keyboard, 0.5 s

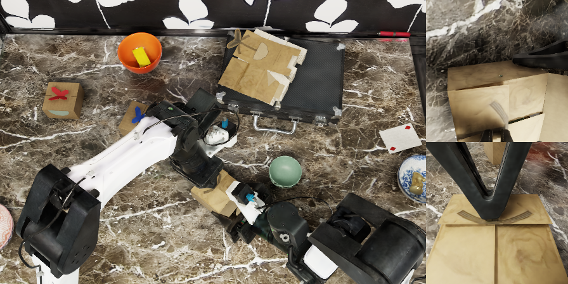R 18 917 259, -72 38 59, 64 1 77, 83. L -23 871 289, 32 93 -17, 71 -36 -60, 8. Camera 939, -2 92 40, 100 2 0

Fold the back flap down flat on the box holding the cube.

R> x3 L> f11 x1
